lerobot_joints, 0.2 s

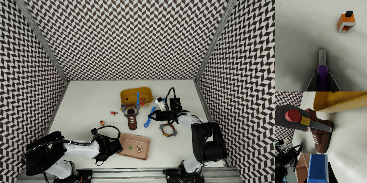R joints 5 91 45 -10 -52 10, 321 -137 105, 25 82 -52, 33 -58 -75, 12. L joints -63 89 31 -32 -46 -94, 195 182 20, 62 32 -71, 49 -87 4, 18. Camera -114 -56 892, 63 0 -77, -1 -100 -1
{"right_j1.pos": 5.1, "right_j2.pos": 90.6, "right_j3.pos": 45.2, "right_j4.pos": -10.4, "right_j5.pos": -52.0, "right_j6.pos": 10.5, "right_grip.pos": 13, "left_j1.pos": -62.9, "left_j2.pos": 89.0, "left_j3.pos": 31.3, "left_j4.pos": -32.1, "left_j5.pos": -45.6, "left_j6.pos": -93.8, "left_grip.pos": 19}

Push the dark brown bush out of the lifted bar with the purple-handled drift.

{"right_j1.pos": 5.1, "right_j2.pos": 91.2, "right_j3.pos": 44.9, "right_j4.pos": -11.4, "right_j5.pos": -52.8, "right_j6.pos": 10.5, "right_grip.pos": 0, "left_j1.pos": -62.5, "left_j2.pos": 91.6, "left_j3.pos": 30.2, "left_j4.pos": -31.8, "left_j5.pos": -49.5, "left_j6.pos": -94.2, "left_grip.pos": 0}
